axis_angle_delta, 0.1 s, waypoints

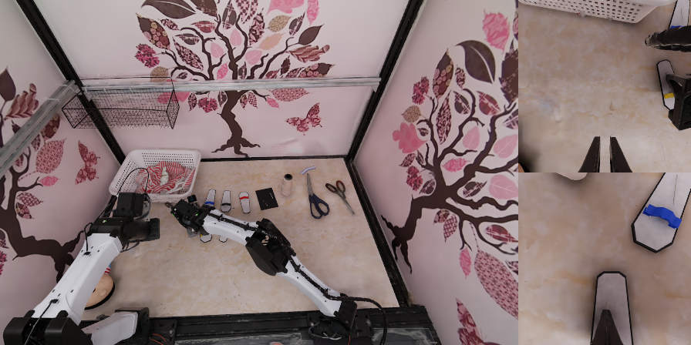R 362 169 23, 47 17 -87, 35 -94 0, 0. L 276 301 151, 45 3 -89, 8 -100 0, 12. Camera -128 -49 894, 66 -3 -75, -4 -100 0

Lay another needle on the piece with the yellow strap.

right position: 0.0 -0.2 -0.4; rotation: -0.72 0.68 -0.15 0.8
left position: 0.1 -0.1 0.0; rotation: -0.14 0.28 0.95 0.1; gripper: 1.2
